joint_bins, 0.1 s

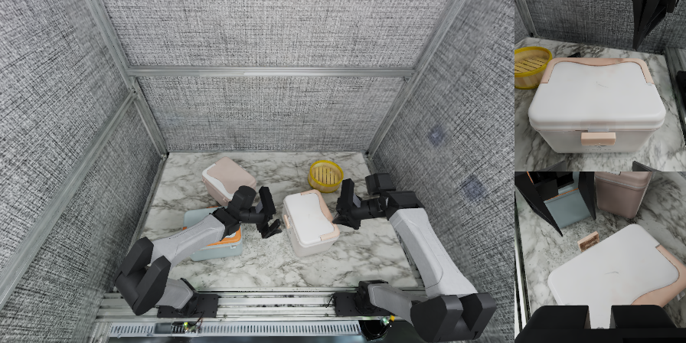R joints 3 68 66 -67 -41 -58, 220 -210 202, 23 67 -70, 94 -35 -2, 0. L joints -40 82 50 0 34 19, 245 -7 156, 19 -88 -44, -98 -21 1, 74. Camera -121 66 900, 63 -1 -77, -1 -100 0

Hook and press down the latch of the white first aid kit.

128 128 128 128 128 128 0 128 128 128 128 128 128 254
